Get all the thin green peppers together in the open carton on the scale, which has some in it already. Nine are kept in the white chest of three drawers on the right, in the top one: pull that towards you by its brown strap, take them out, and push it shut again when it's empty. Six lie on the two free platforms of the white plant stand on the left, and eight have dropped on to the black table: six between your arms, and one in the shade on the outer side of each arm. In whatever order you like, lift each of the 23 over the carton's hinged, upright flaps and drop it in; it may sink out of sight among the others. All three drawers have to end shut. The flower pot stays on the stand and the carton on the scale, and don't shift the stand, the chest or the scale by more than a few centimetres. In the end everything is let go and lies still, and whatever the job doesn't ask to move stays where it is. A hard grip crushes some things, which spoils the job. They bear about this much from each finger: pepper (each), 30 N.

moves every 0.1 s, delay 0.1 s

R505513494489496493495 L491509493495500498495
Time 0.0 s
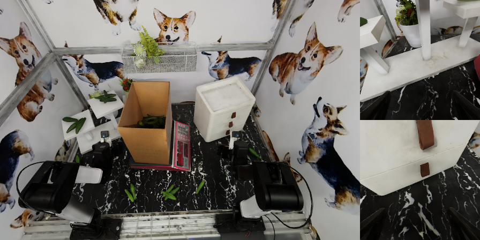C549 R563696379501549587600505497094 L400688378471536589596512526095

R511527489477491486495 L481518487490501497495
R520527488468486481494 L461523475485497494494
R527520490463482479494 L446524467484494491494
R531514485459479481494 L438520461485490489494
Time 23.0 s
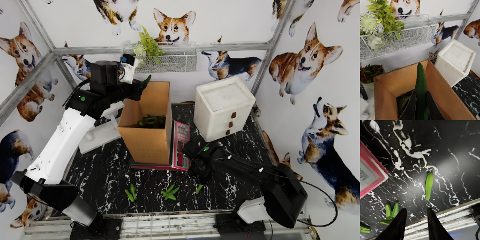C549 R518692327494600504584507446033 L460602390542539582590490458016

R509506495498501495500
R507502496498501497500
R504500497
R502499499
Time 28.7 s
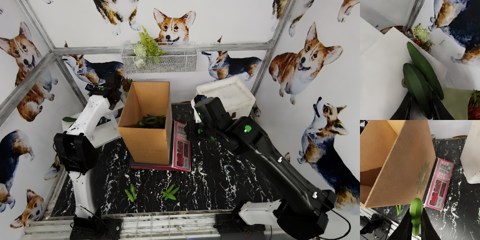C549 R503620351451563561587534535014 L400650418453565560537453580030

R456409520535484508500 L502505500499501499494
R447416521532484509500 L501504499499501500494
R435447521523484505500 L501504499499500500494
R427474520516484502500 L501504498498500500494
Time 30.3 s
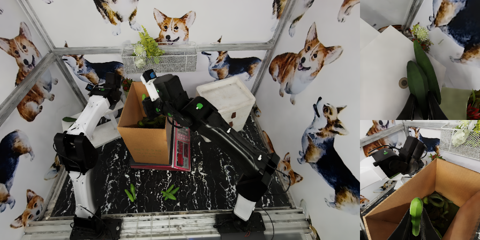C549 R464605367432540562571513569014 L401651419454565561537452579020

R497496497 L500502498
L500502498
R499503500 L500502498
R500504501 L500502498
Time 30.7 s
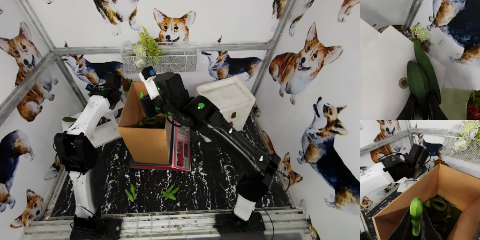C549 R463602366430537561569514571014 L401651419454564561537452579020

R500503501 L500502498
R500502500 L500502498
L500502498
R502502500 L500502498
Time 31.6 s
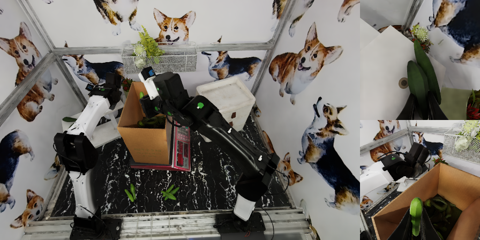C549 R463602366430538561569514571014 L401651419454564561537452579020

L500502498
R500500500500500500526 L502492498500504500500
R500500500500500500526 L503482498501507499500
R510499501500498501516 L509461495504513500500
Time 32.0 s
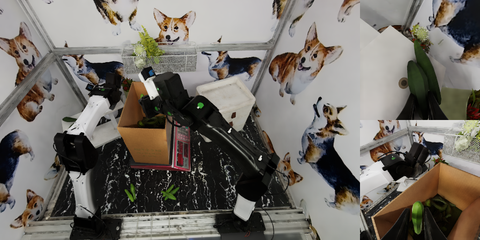C549 R463602366430538561569514571031 L401651419454564561538452579020

R520498503501497502500 L515440491508517500500
R542499508501498503500 L526417483512522500500
R561493513502500505500 L535396478518525500500
R575490515504503507500 L542378476526527500500
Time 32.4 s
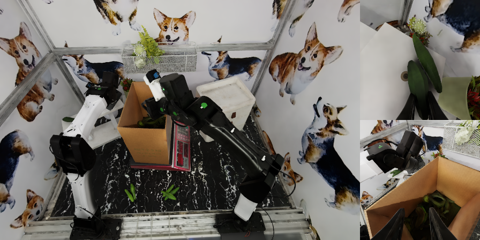C549 R470607369430541558568515571039 L404648416464570562550459576020

R577492514506503507500 L547367475532528500500
R573507513506503504500 L551369472533530502500
R569518515506503501500 L553375469533532505500
R565528515506503499500 L561392468530537512500
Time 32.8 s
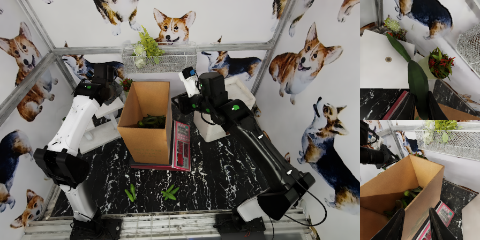C549 R497609376435538566575517564039 L418627408483562577570453554020

R564532515507503498500 L568404466528541517500
R563532513509504498500 L572420465527542520500
R563530512510504498500 L572433466525541521500
R563529511512505497500 L563443470524536516500
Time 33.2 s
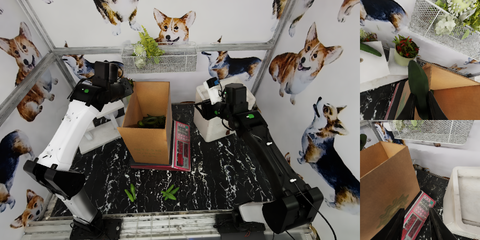C549 R521624383443541571581514557039 L440615398508556582592464516020

R563528511513505497500 L555445474523531512500
R563530511514505496500 L539446480522521505500
R563530511515504495500 L528442485522515499500
R560532512516503494500 L515442490520508495500
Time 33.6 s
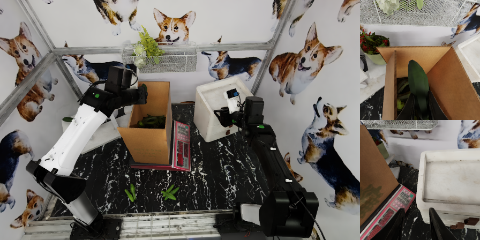C549 R544639388453539579587509548039 L458617392525558577597480483020

R558535514515503493500 L506440495520504492500
R550538513512502494500 L501438497520501491500
R544537511509502495500 L500438497520500490500
R532529505506501496500 L500437497520500490500
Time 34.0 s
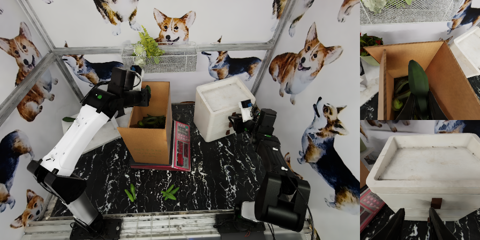C549 R563654392461535585591502541039 L460618391527559576596483478020

R524524502503501498500 L500437497520500489500
R512514499 L501439498519500490500
R505508498 L502448500517500491500
R501504497 L503463503513500493500
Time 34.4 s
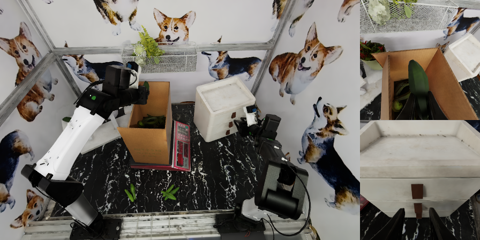C549 R571662394464534587592500539039 L460610389530551581595481476020

R501503497 L503481506508500496500
R501504496 L503493507503499498500
R501505496 L502499506
R501505497 L502502505
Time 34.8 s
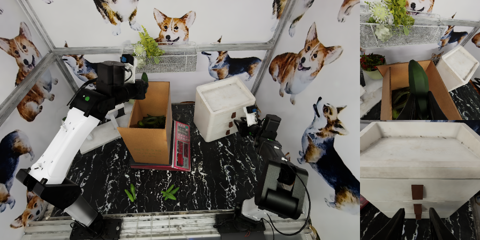C549 R571662394463533587592499539039 L460601389532542585594479474020

R500502498 L502507505
L502510505
L501508504
L500505501
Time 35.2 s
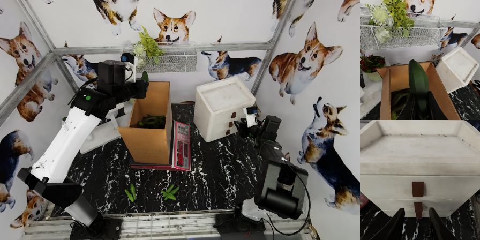C549 R571662394463533587592499540039 L461602390532541585594479474020

hold
L499500498
hold
hold
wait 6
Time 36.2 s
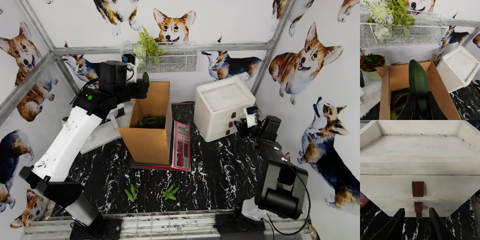C549 R571663393463533587592499540039 L461603390532542585595479475020

hold
hold
hold
R500502508501502500500 L499498499501500500539
R500504515501504499500 L499498500501501500539
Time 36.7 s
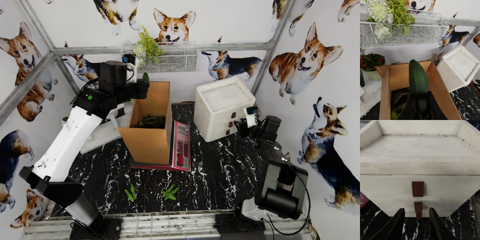C549 R571662394463533587592499540039 L461603390532543585595479475036

R496506523501504500500 L486500505499495499522
R492509527499503501500 L474501509497490498500
R491503525 L455503518495481494500
R495495521501501500500 L438503526493474491500
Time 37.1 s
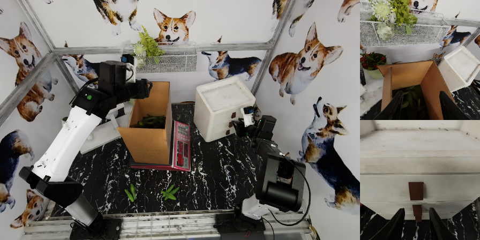C549 R569667398464535587592500538039 L458603391529543585595478479058

R498489517503501500495 L428512534490467485500
R498490514503501500495 L427524538487464480500
R498493511502500500494 L428540539486464478500
R497493509501500500494 L428548538486465478500
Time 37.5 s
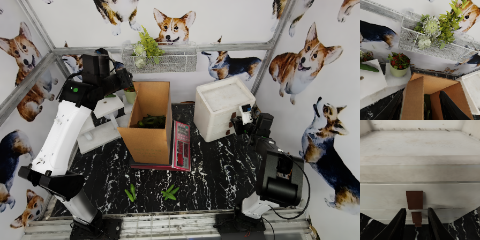C549 R569667400464534587592500538034 L436602399507545589592463511058

R499493509502500500494 L431553534487467482500
R498493508502500500494 L433556532488469486500
R498494507501501500494 L439559530489473490500
R498494507501501500494 L442561529489475492500
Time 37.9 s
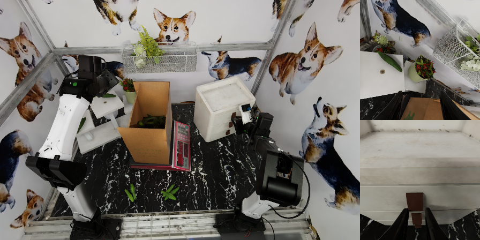C549 R568666401464534587592500538026 L414615409487555583575451544058

R499495507501501500494 L452559528490480494500
R500497504501501500494 L460557527491484496500
R501499502500501500494 L472547522493490498500
R502499501500501500495 L479536518495493499500
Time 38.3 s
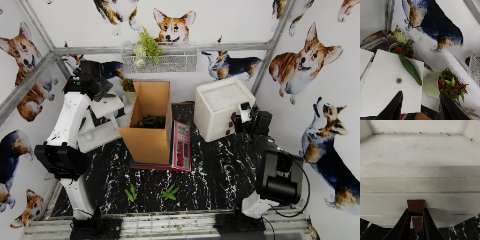C549 R567665402464533587592499538020 L400631415475564573562452563058

R501499501500500500495 L485524512497496500500
R501499501500500500507 L489518509498497501500
L491515507498497501500
L492515506498498501500
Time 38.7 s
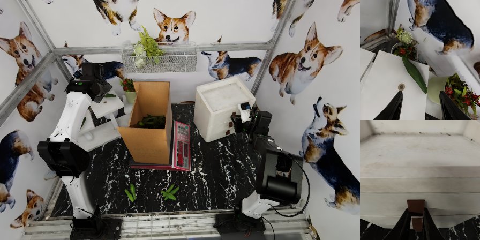C549 R567665403464533587592499539020 L397634417474565572559452565058

L492516505497498501500
L493516506497498501500
L493515505497498501500
L495512503
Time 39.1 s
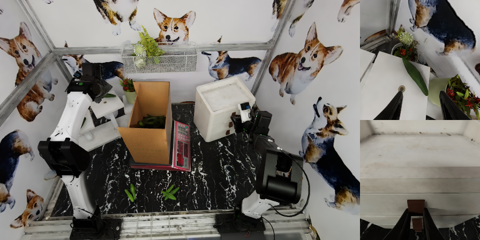C549 R567665403464533587592499539020 L396636418473565571559453566058

L497505501
hold
L500498500
L500498500
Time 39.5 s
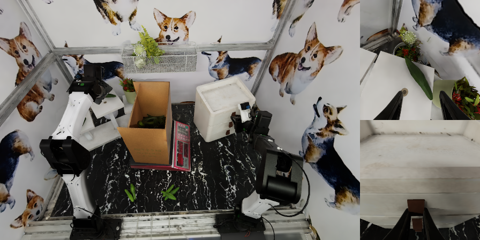C549 R567665403464533587592499539020 L395639419472567569558455567058

hold
L501498500
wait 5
R501500492499499500500 L499502507502501500500
R502502485497499500500 L497505514504501500500
R504501478496499500500 L496515520503501500500
R507501471496498499500 L495527523
R508503467495498499500 L497536522
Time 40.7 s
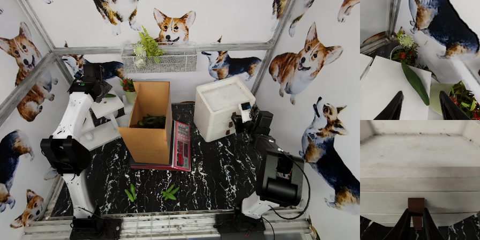C549 R568664401464534587592499539020 L394639422471563572558452566058

R508503466496498499500 L499539520498502500500
R507503466497499500500 L501530514498502499500
R506503466497499500500 L502520510498502499500
R506504466497499500500 L502512506
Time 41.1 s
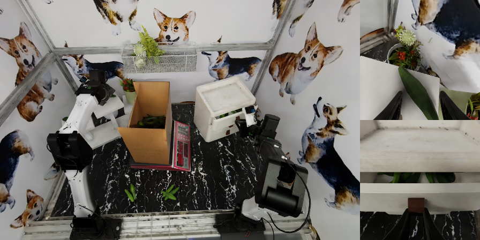C549 R572664393464538585592499539020 L393649427471565570558453567058

R505504467497498500500 L502513503498502499500
R505504467497498500500 L502513502497502499495
R504504467497498500500 L502513501497502499495
R504504467497498500500 L502512501497502499494
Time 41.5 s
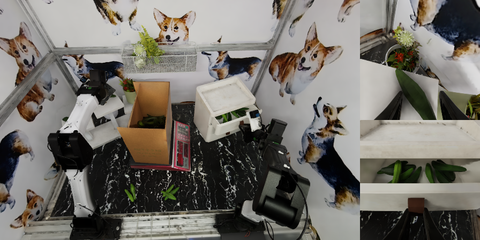C549 R575664386465540584592499539020 L393649428471564571558453566055

R504504467497498500500 L502512501497502499494
R503504467497498500500 L502511501497502499494
R503504467497498500500 L502511500497502499494
R502504467497498500500 L502510500497502499494
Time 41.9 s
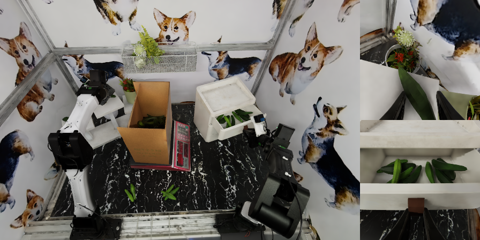C549 R578664378465543583592499539020 L393649429471564571558453566047

R502505467497498500500 L502509500497501499494
R502504469498498500500 L502509499497501500494
R502504470498498500500 L502508499498501500494
R503502474499499500500 L502507498498501500494
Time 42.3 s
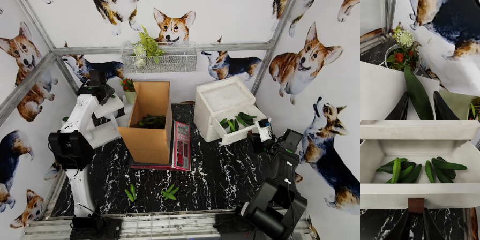C549 R581664371466545582592499539020 L393650429471564571559453566038

R505500478499500500500 L501507498498500500494
R502500485 L501506497498500500494
R500500490 L501506497498500500494
R499500493 L501505497498500500494
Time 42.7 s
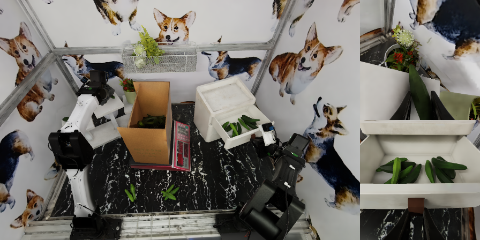C549 R584664366466546582592499539020 L393650429472564571559453566030

R499500494 L501505497498500500494
R499500494 L501505497498500500494
R498500495 L501504496498500500494
R498500497 L500504496497500500494
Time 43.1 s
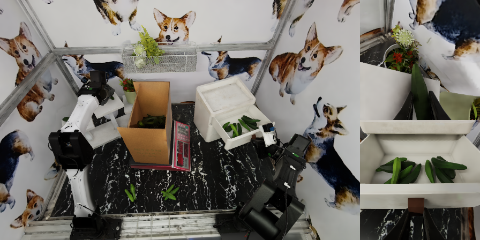C549 R584664365467546582592499538020 L393651430472564572559453565024

R497500498 L500504496497500500494
R497500499 L500503496497500500495
R497500499 L500502497498500500495
R497500499 L500502497498500500507
R497500499 L500502497
